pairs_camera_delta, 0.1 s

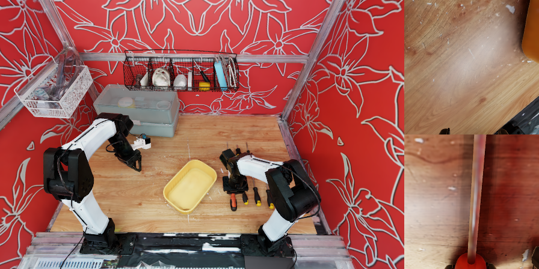R 142 268 875, 0 68 73, 100 0 0, 22. L -285 143 821, 26 78 57, 76 20 -62, 35. Camera 850, 1 -66 -75

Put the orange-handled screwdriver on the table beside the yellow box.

R: position x=+0 y=-3 z=-1 rotation rx=+0.5 ry=+0.3 rz=-0.2 grip=+12 | L: position x=+0 y=+0 z=+0 rotation rx=-0.1 ry=+0.0 rz=+0.1 grip=-1
